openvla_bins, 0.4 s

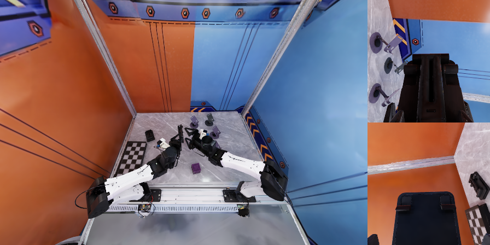R 19 79 752, -67 -47 57, 2 76 65, 93. L -30 99 725, 26 -64 72, 0 -75 -66, 48. Camera 885, 0 -64 -76

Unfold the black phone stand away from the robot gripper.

128 128 128 128 128 128 255 140 136 121 128 135 136 87
